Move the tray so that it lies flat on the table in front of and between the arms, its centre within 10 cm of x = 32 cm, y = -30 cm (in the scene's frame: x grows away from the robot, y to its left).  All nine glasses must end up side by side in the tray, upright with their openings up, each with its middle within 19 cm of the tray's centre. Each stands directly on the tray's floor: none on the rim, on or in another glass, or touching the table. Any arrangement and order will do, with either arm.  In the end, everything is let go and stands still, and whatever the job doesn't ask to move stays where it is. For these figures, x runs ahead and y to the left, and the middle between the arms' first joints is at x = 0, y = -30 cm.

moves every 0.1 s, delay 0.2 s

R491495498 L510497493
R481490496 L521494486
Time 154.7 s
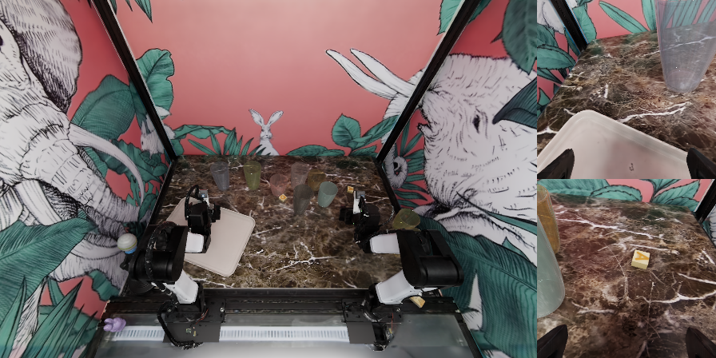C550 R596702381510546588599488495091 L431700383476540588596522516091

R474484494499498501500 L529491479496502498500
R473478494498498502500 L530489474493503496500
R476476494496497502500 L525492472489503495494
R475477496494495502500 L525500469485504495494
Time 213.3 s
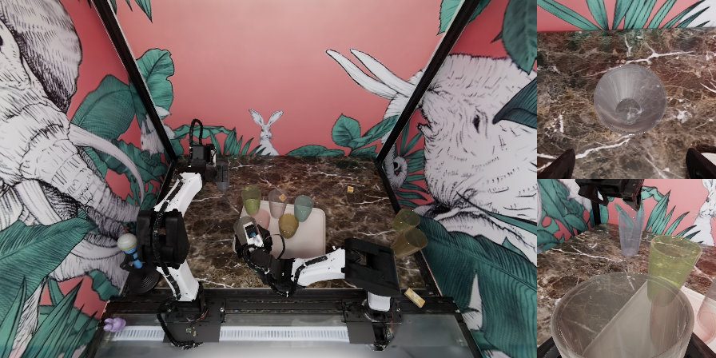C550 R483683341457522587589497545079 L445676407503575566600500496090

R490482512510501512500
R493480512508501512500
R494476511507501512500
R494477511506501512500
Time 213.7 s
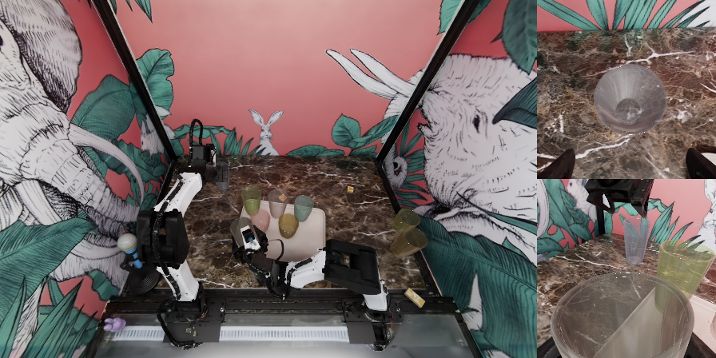C550 R479687342455514588589496546079 L445676407503575566600500496090

R495480511505501511500
R495481512504501510500
R495480512504501510500
R495480512504501510500
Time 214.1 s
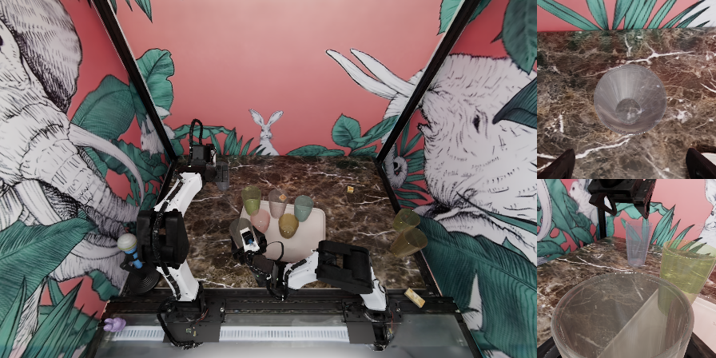C550 R478689342454510588589497546079 L445676407503575566600500496090

R495479512504501510500
R495476511503501510500
R495473511503502510500
R495473511503502509500
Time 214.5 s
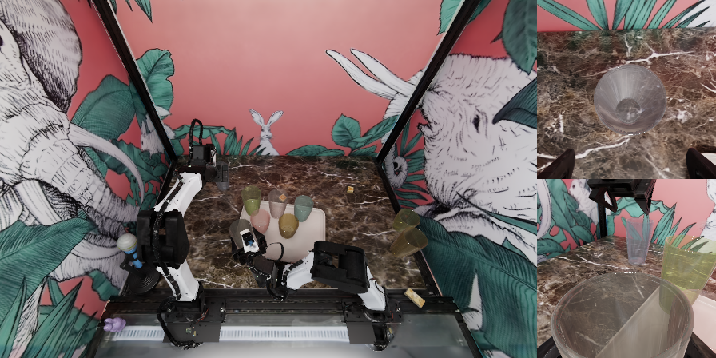C550 R478691343454510588588497547079 L445676407503575566600500496090

R495473511503502509500
R495473511503502509500
R496475509503501509500
R497481506502501507500
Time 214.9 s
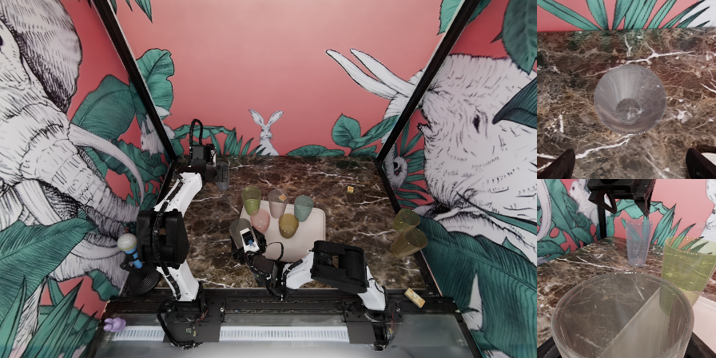C550 R478690344454509588589498546079 L445676407503575566600500496090

R498488502502500504500
R499493500
R499495500
R500498499
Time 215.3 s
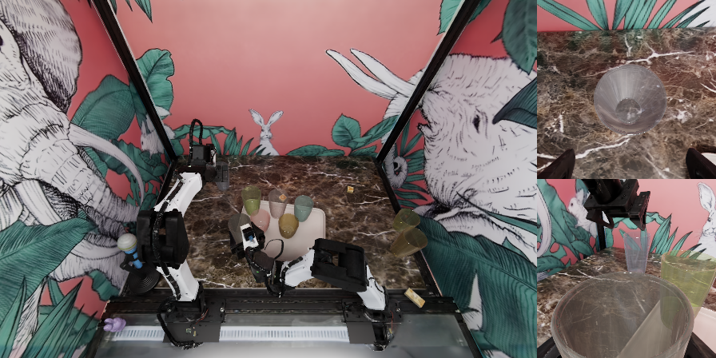C550 R477685346455504589589503545079 L445676407503575566600500496090

hold
hold
R504505498502500501500 L501508508
R508510497505501501500 L502516516
R508518496505501501500 L502524522
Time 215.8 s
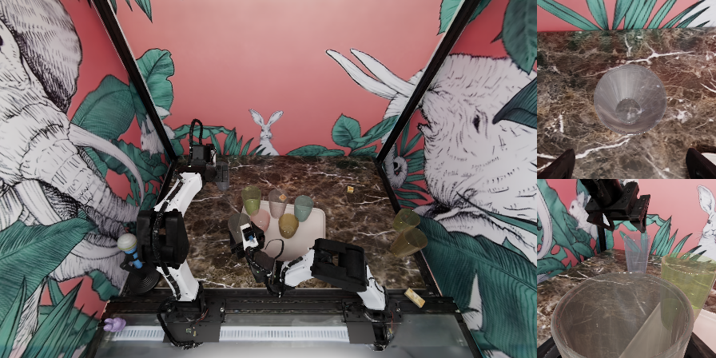C550 R477685346455503589589503545079 L445676407503575566600500496090

R509530496503501498500 L503526524
R508529497501501497500 L503523525
R508522498 L503519526
R506514498500501498514 L503516526503501500500
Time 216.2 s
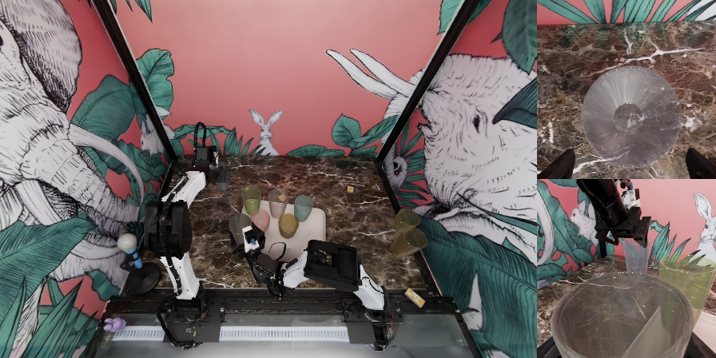C550 R477687345455497589589504545079 L445686413503577563600499496090

R506513498500501497512 L503517524
R506514498499501496509 L503512519
R506517498499501495500 L502508513
R511519487499501494500 L502502508502501500494
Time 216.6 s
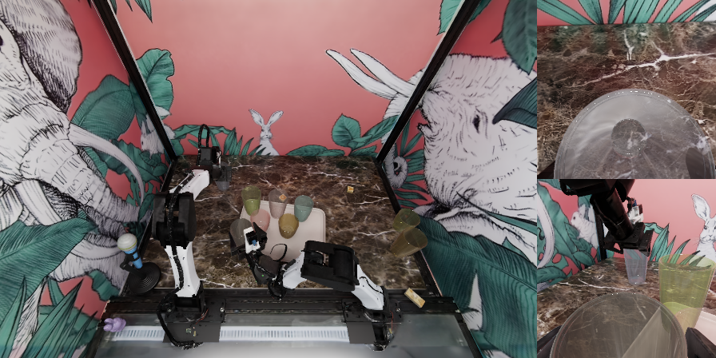C550 R478686345455495589589506545090 L446693420503577564600499496090

R516520476499501494500 L502498505502501500494
R522521466498501493500 L502498504502501501488
R523517461498501494500 L501499502501501501488
R531505470499502496500 L501500502500501501488
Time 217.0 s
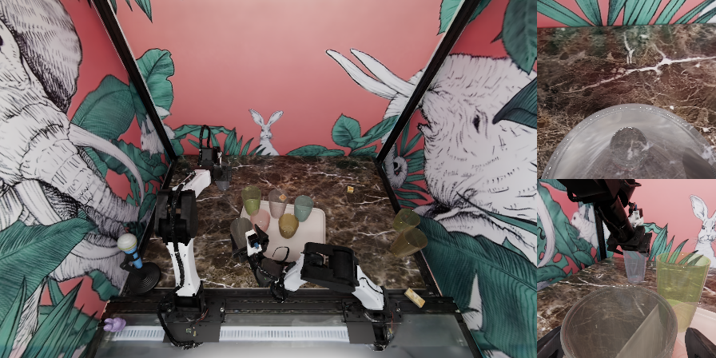C550 R480688342455495589589505545090 L446695423503576565600499496083

R538494481499503498500 L502501502500501500494
R544487491497507498500 L502501502500501500494
R545485495495509498500 L501501501500501500494
R545490498493510496500 L501501501500501501504
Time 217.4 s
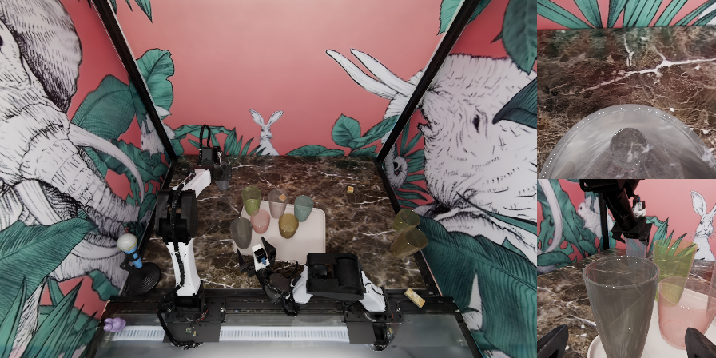C550 R487690332453498588588501547090 L446694423503576565600499496081

R545498498491510493500
R545506499490511490500 L504487497
R545510499489511488500 L506472493
R535517499491509488500 L506471493
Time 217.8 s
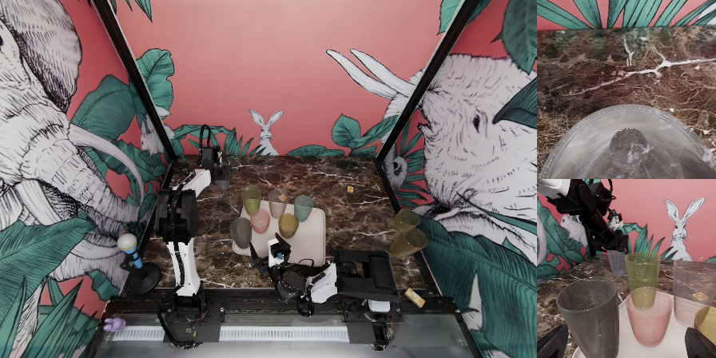C550 R499679332461500592592508539090 L446694423503576565600500496081

R533520499492508487500 L509461487
R533524499492508486500 L513452480
R537521499492508486500 L517443474
R540516500492509488500 L518435473504500499500
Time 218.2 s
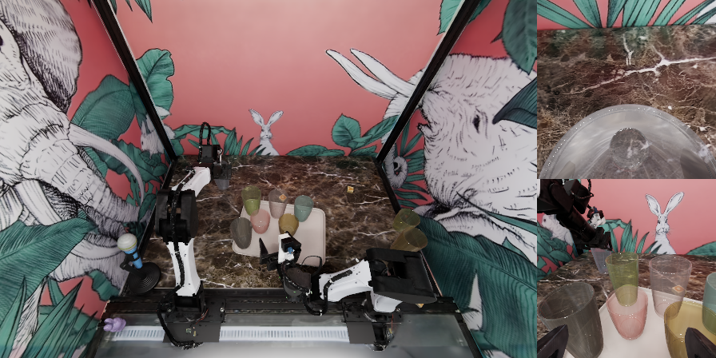C550 R508676332468507595595510531090 L447692422503578563600500495081

R541517500492509488500 L516434472505500499500
R542520501492510486500 L514441471503499500500
R542520501492510486500 L514447468
R543517503492511487500 L514450467
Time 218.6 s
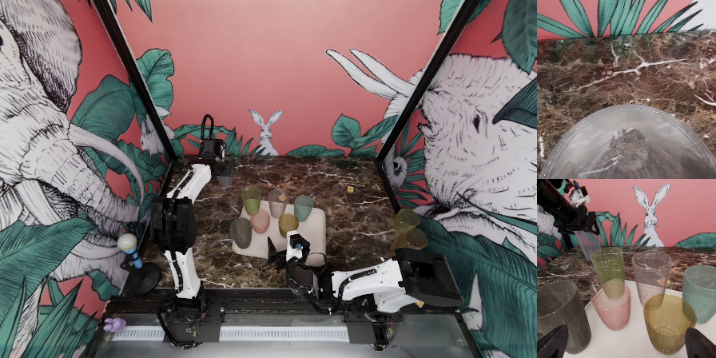C550 R515674332473515595596510526090 L452678416505577564600500492081

R542513504493511489500 L514452466501499500500
R543510504493512490500 L513450466
R545510503493512490500 L512449465
R544510503493511489500 L512452467
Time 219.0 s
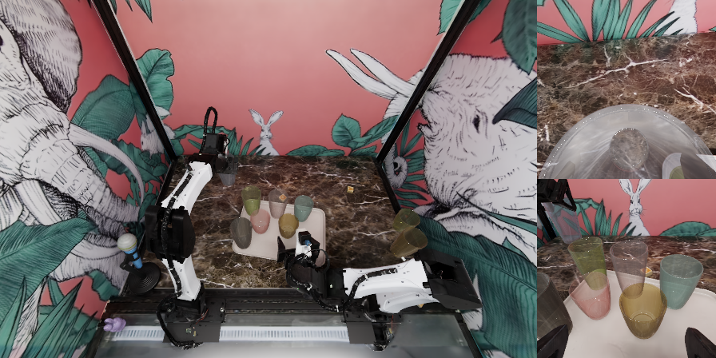C550 R524675333480524595598508519090 L458667409506577564600500491081

R548509504492511490500 L514455465501498500500
R551509504491511490500 L516458463
R541510502493509490500 L510468469
R542510500492509490500 L513472468501498500500
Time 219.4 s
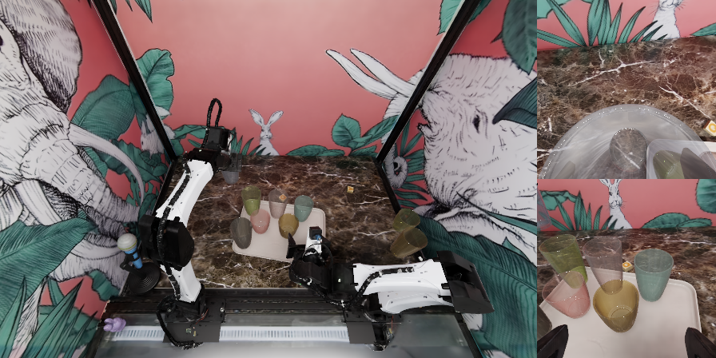C550 R534674334489531595599508509090 L464655402507576564599500489081

R545511500491509490500 L515474467
R552508502489511491500 L522475465501498500500
R555506501489511492500 L528474465
R554505500488510492500 L526478465503498499500
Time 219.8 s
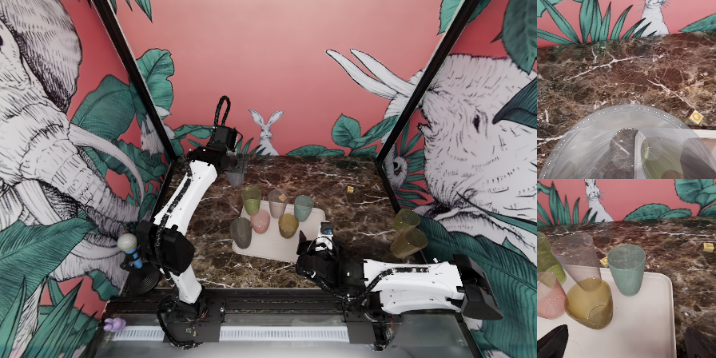C550 R544674336498538593600507500090 L471650395508577563599500488081

R554507499488510491500 L523482464503496500500
R553506499487509491500 L521487463502496500500
R552505498487509491500 L519492462502495500500
R550505498487507490500 L516498461501495501500
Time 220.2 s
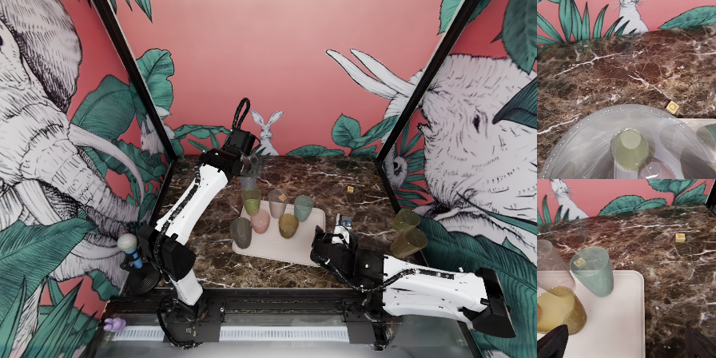C550 R558672338507546589599510487090 L484646387510576564599500484081

R549505497487506490500 L513503460501495501500
R548506497486505490500 L510504459501495501500
R546505497486504491500 L508504459501495501500
R543505497485503492500 L506504459502495501500
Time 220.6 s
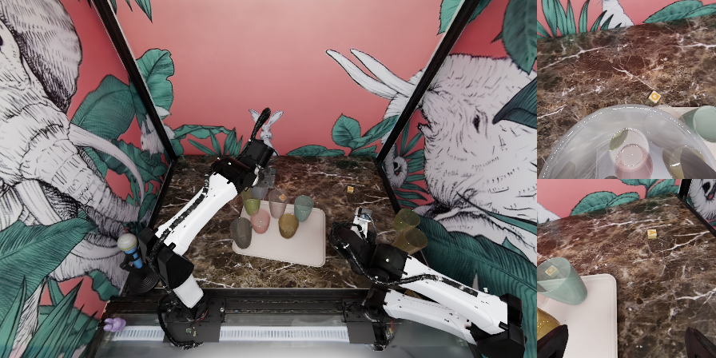C550 R573670340517552584596510474090 L494647376512576564598500482081

R541506496485502493500 L504505459502495501500
R538506495485500494500 L502508459502495501500
R536508494485499495500 L501509461502494501500
R534509493485498497500 L499512462502494501500
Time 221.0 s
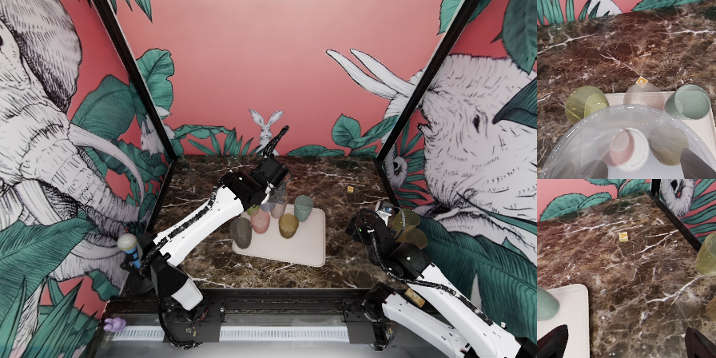C550 R589667341526558578593508463090 L502650364513577563598500480081

R533509492486497498500 L498514463502494501500
R530510490487497499500 L496518465502494501500
R528511489488496501500 L495520467503495501500
R526512487489495502500 L494524473504495500500
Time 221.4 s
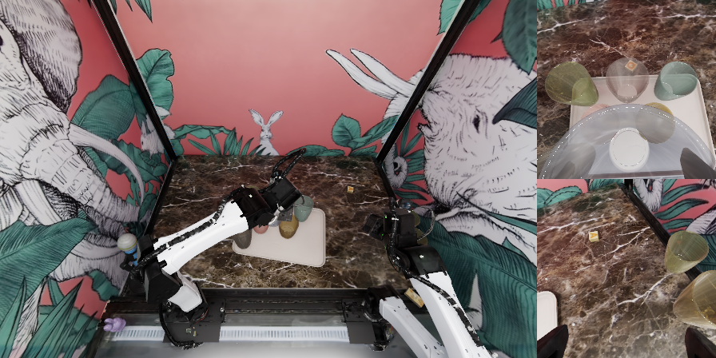C550 R604666340533564569589504454090 L507656352513577562598500480081

R526513485490495502500 L493527478504495500500
R522516483491494503500 L492529487505495499500
R519518482491494503500 L492530492505495499500
R507517488492492504500 L492518497505495498500
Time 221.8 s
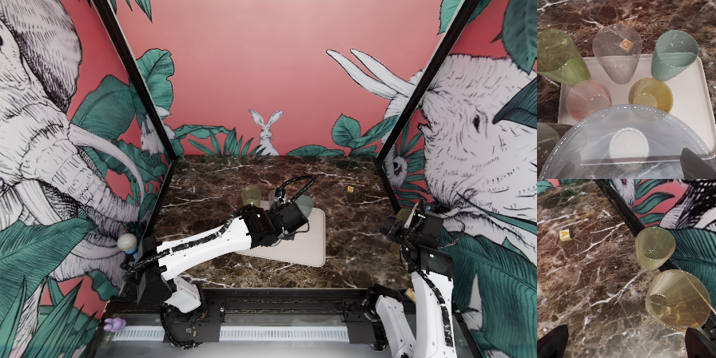C550 R617667335537568563586501448090 L509666342512578561598502479081

R502520489493492505500 L492514501506496498500
R500523488493493506500 L492512503506497498500
R504524484492496506500 L490517502505497499500
R500526487492496507500 L490512502504497500500
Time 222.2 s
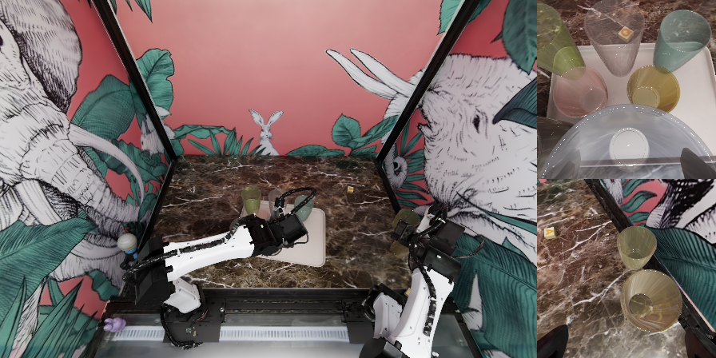C550 R625668331538569562586499448090 L509676340512578561598501480081

R496528489492495507500 L490508503504497500500
R495528489493495508500 L490506503504497500500
R495528489494496508500 L489509502504498501500
R494527490494496509500 L488509502504498502500
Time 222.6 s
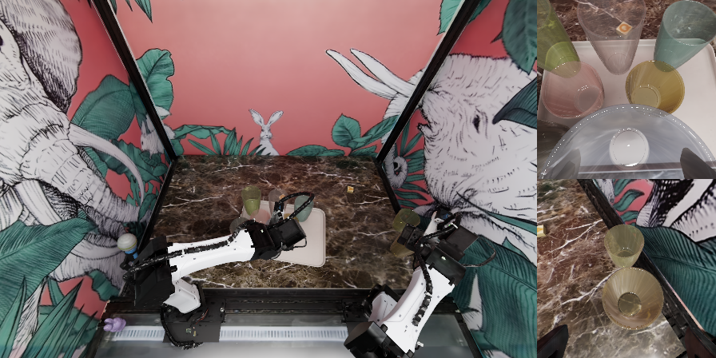C550 R629668328539569561585497448090 L510681341513577562598499480081

R492527491494496509500 L488508502503498502500
R492527491494496509500 L488507502503498502500
R493527491495497509500 L487508503503498503500
R491526492495497510500 L487507502503498504500
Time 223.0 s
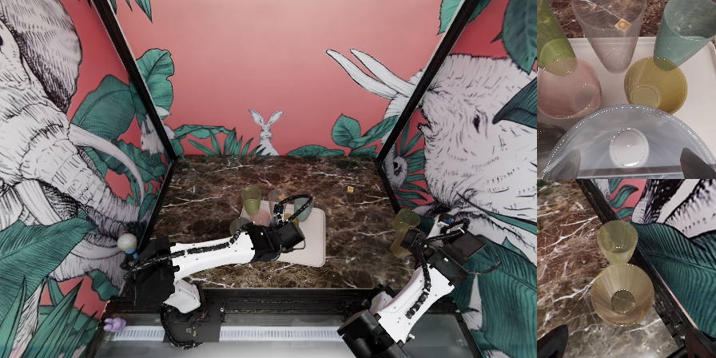C550 R631670325540569560586496449090 L510684341514577563598498480081

R489524495495497510500 L487504502503498504500
R487523497495497510500 L487502501503498504500
R487523497496498510500 L486503501502498504500
R488523497496498510500 L486503501502498504500
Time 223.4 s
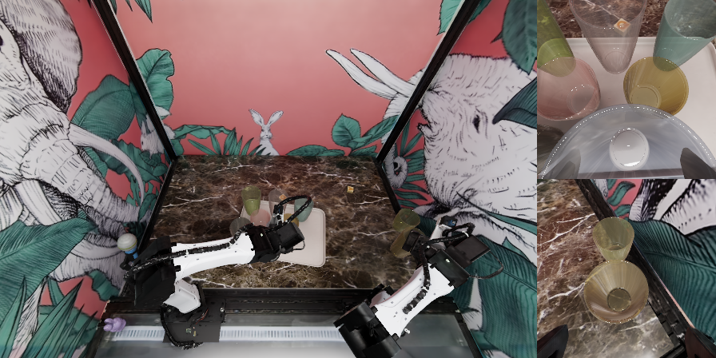C550 R632671324540569560586495449090 L510685341515576563598497480081

R488522496496498510500 L485503500502498504500
R489519497496498509500 L487501501502498504500
R493512498497499506500 L491497501502498502500
R496506498499500503500 L494495501
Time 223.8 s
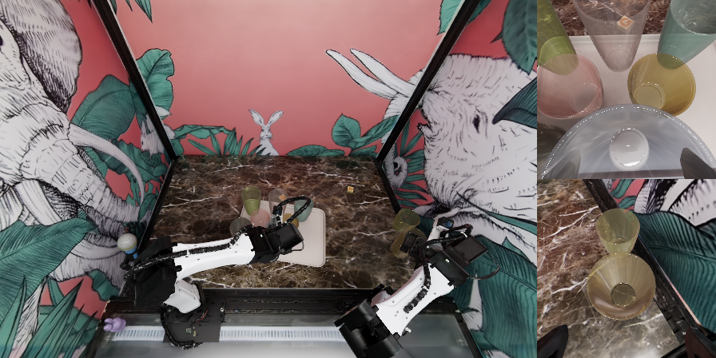C550 R630674324535572559587498451090 L509686341513576563598499481081

R498503499 L496497500
L497500499
L498502499
R501498500 L499502499
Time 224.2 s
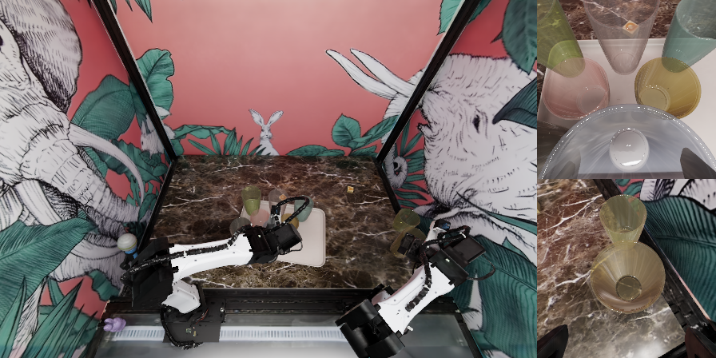C550 R629677323531575558587501451090 L507685341512575565598500482081

R501498500
R501498500
hold
hold
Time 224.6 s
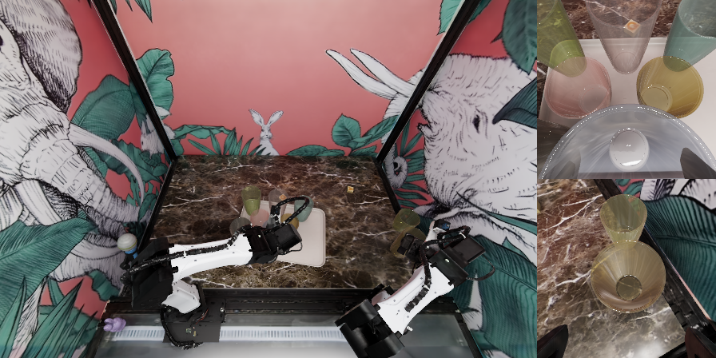C550 R629677323532575558587501451090 L507685341511575565598501482081

R505508506 L501509499
R509516512 L501517499
R513524518 L502523499
R517524522 L505524500
R521522523501504497500 L508517502
R523519524502504495500 L509513503
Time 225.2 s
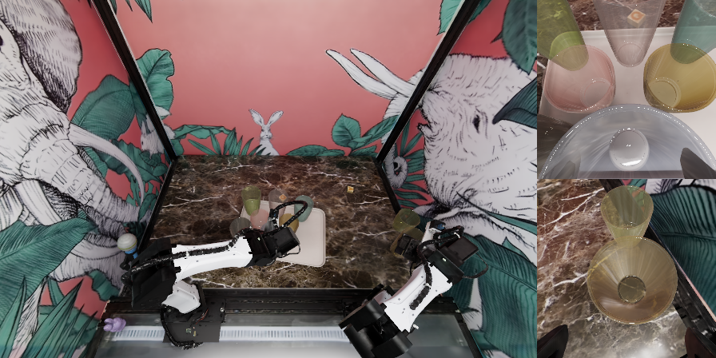C550 R629683326528576558588503453090 L505690340509576564598503482081

R523516523502505495500 L509506503501500497514
R523514523502504495500 L508503502501500498510
R520508519503504494500 L507503502500500499507
R517505514503504494500 L505504501
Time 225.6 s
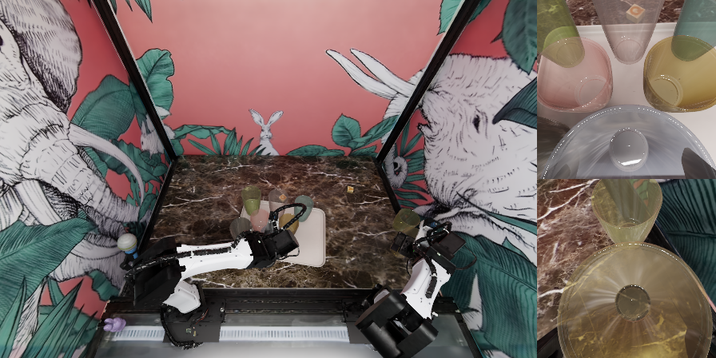C550 R633692332527578557588504453090 L505693341511575565598502482086

R513499510503503494494 L504496493
R510497507502503496494 L503488486
R508498505501502497488 L501478478
R506499503501502498488 L501467473
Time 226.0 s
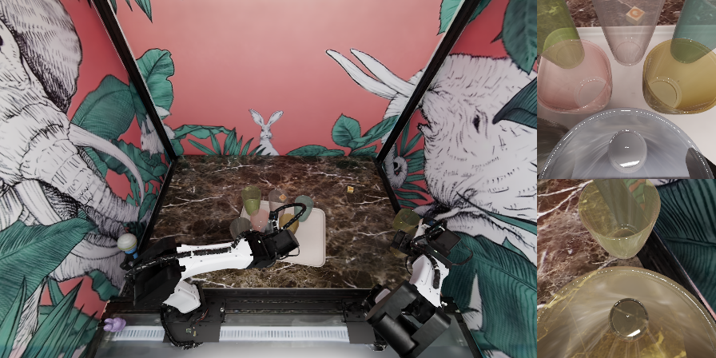C550 R636695336529577557588502452086 L505693340510575565599502483090

R505499503501502498488 L496463472501501498500
R504500503500502498488 L491466472500501500500
R504500503500502498494 L485474475499506502500
R503500502500501499494 L483478478499511502500
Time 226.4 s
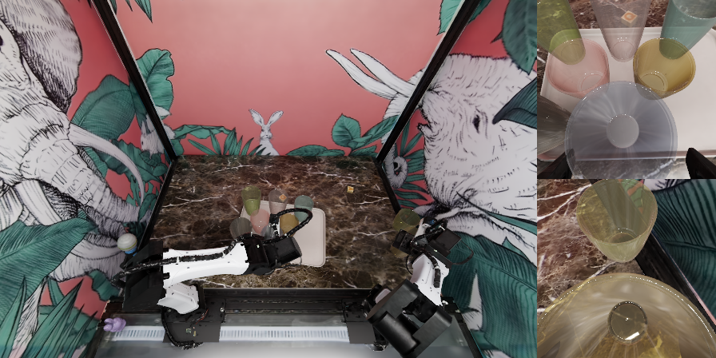C550 R637695336531576558587502451080 L505684333513575565598500481090

R503500500500501499494 L480481482499515502500
R502501500500501500504 L480486481499519504500
R496487501 L481494481498520506500
R490473502 L483498482497519507500
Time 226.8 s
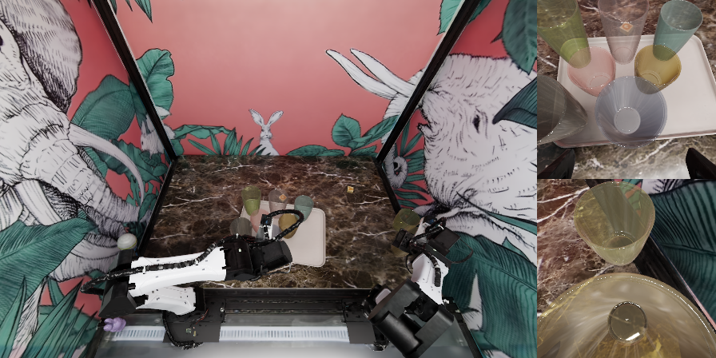C550 R637695337532575558587501451080 L500674328521572566596496474090

R488470502 L489502484496515507500
R482462504501496499500 L490501486496511506500
R476462504501493499500 L490501487496508506500
R475469503500492500500 L492501488496506505500
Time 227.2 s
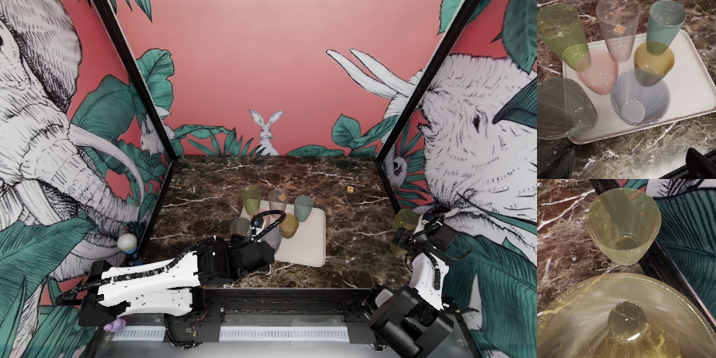C550 R635691338532576557587501451080 L493669324528572564592498461090

R472470503500491501500 L496502491496505503500
R468471503500490501500 L501502492496505502500
R462470504500488501500 L504502493496505501500
R459469505501487500500 L505502494497505501500
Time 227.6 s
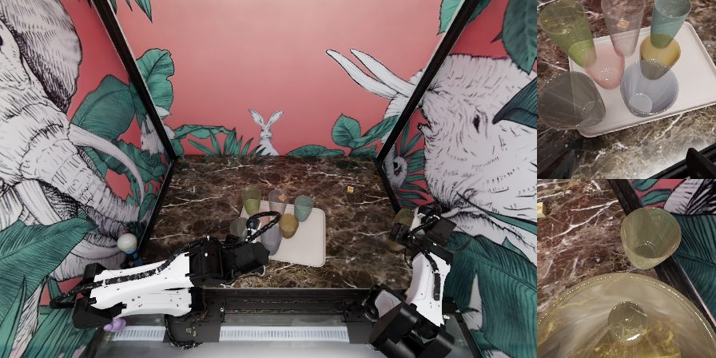C550 R627683340527576560591500459080 L489669323527573563591501459090

R458473504501487500500 L506502494497504501500
R458477503500487500500 L506502494497504501500
R458482503500487500500 L505502495497503501500
R459484504501488500500 L505500497498503500500
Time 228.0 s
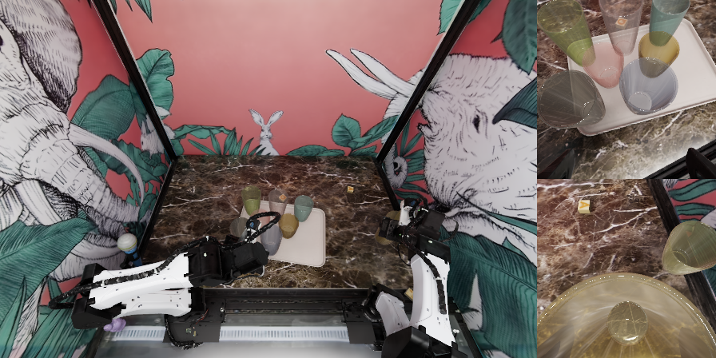C550 R613677343516576564597501476080 L489669322528574562591501458090

R460486504501488500500 L504498498
R460486505502488500500 L503497499
R461485506503488500500 L502497500
R461484508503488500500 L501498500
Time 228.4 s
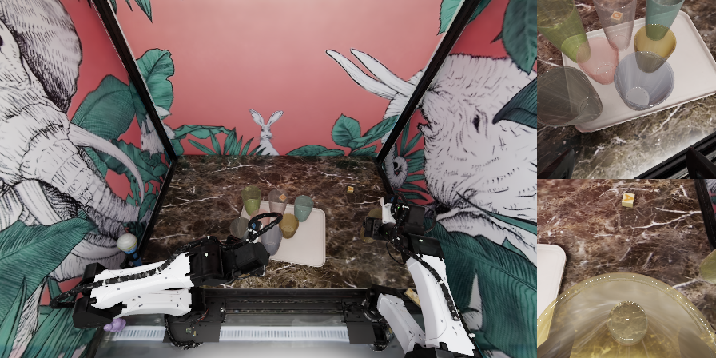C550 R598676345503577564600501494080 L490670321528576559590501456090

R462484510503488500500
R462483512504488500500
R461484513505488500500
R460483514506488501500
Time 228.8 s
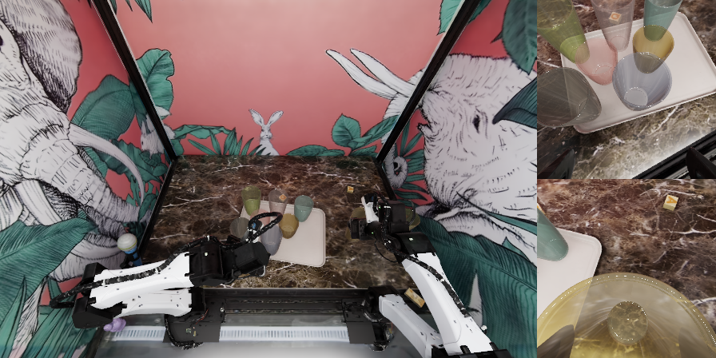C550 R584676346492578562599501512080 L490670321529575559589501455090

R459483515507489501500
R459483517507489502500
R459488517507490502500
R461490517507490503500
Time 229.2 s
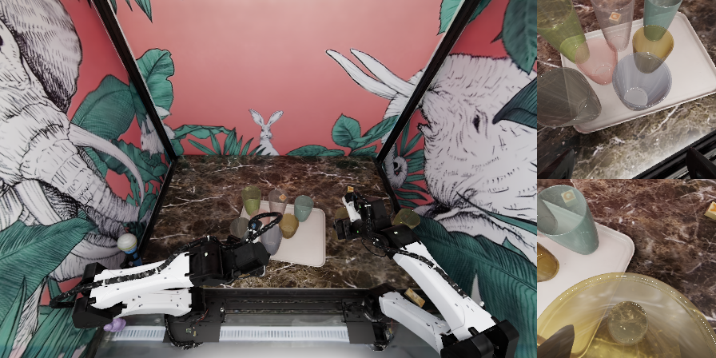C550 R571679347483580558596500528080 L490670321529575559589501455090

R473487515507494503500
R476490515507495503500
R478493513507495503500
R476496512506494503500
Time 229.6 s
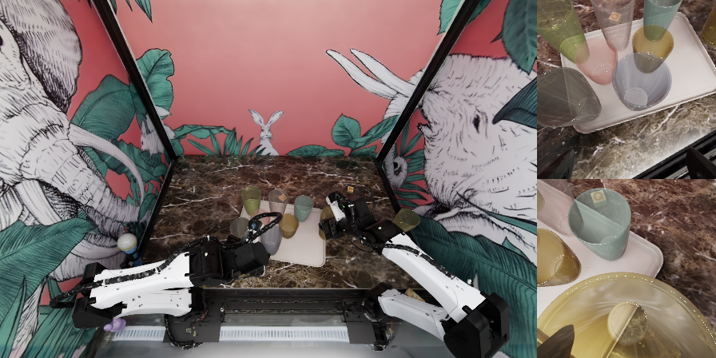C550 R560681350476579556592500538080 L490670321529575559589501455090

R482497510505496502500
R487501507504497502500
R490503505503498501500
R492503505503499501500
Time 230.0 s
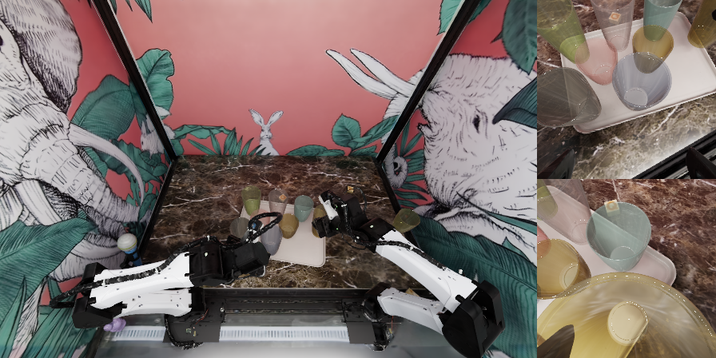C550 R554682352472577557590501543080 L490670321529575559589501455090

R493502505503499501500
R494501505503500501500
R494502505503500501500
R493502505503500501500
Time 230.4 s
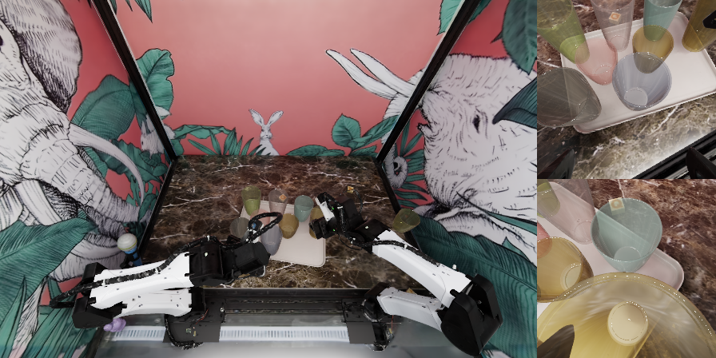C550 R552685353471577557590500545080 L490670321529575559589501455090

R495500504
R497497504
R498494504503500501500
R498494504
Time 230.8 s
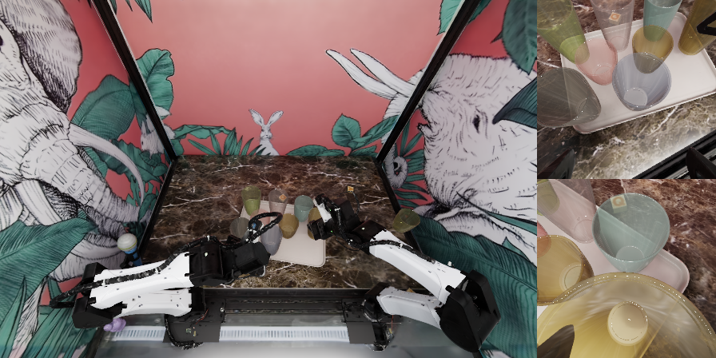C550 R551687353471577557589500545080 L490670321529575559589501455090

R499495503
R499495503
R499496502
R499496502
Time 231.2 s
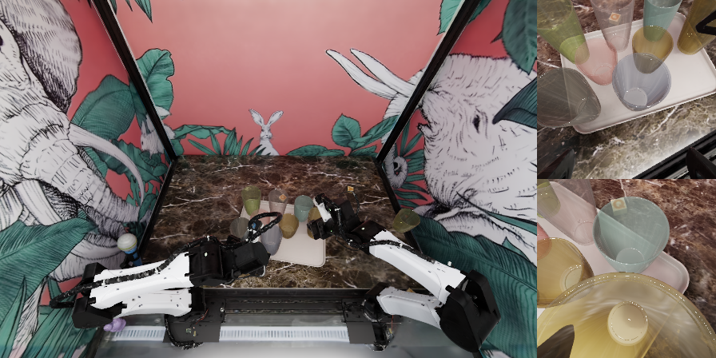C550 R550687353471577557589500545080 L490670321529575559589500455090

R499497502
R499497501
R499497501
R499498500
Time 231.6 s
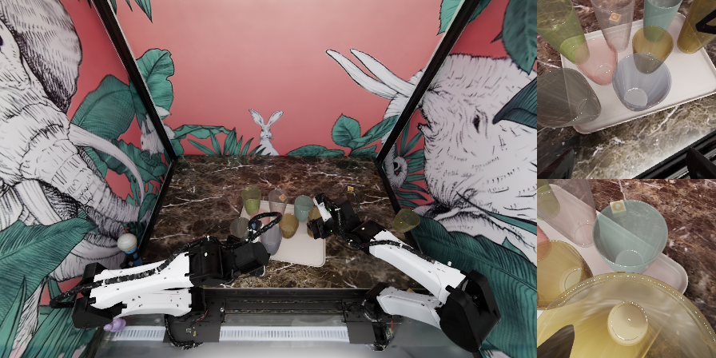C550 R550686354471576558589500545080 L490670321529575559589501455090

R499498500
R499498501
R500498501
R500498501
R500498501
R500498501
R500498501
R501506500500501500500
R502514500
R502522500500502500500
R503531498
R503528498
R502520499
R501510499500501501514
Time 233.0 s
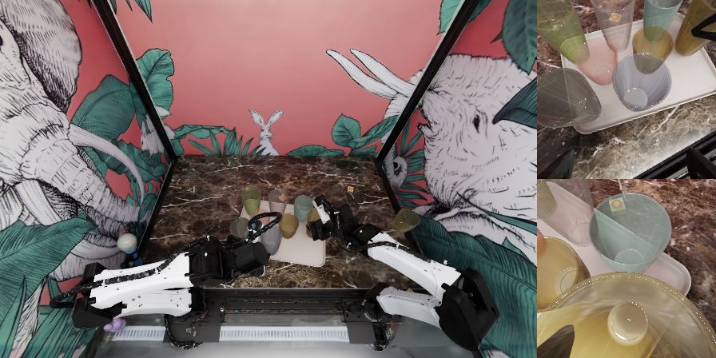C550 R550691354471575559590500544080 L490670321529575559589501455090

R501507499500501501511
R502508497498501500508
R504510495497501499500
R509500484496501498500
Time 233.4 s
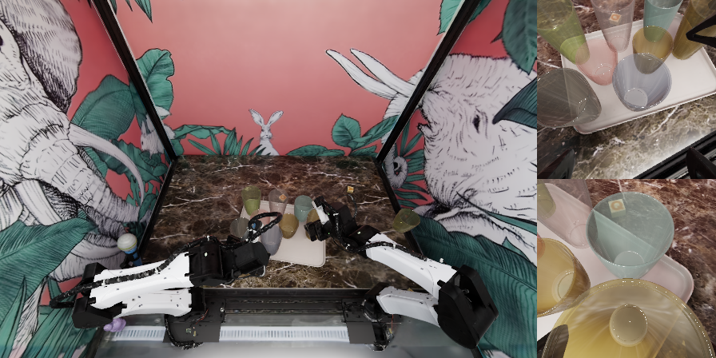C550 R550692355470573561590500544090 L490670321529575559589501455090

R514489475496501498500
R521480466496501498500
R525477462495501498500
R533487466494504497500
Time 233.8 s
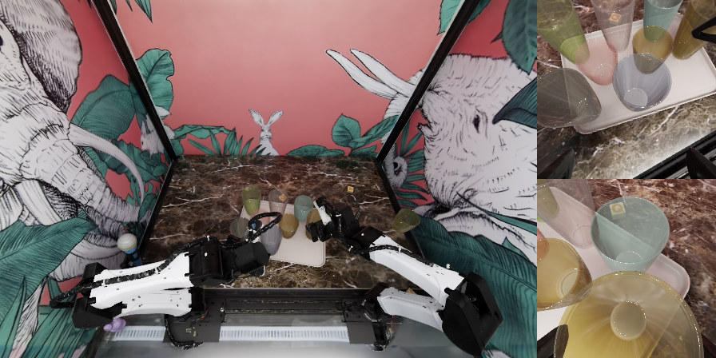C550 R551688352469572562590500544090 L490670321529575559589501455090

R539498470492506496500
R545509475491508496500
R546514478490510496500
R544516480490509497500
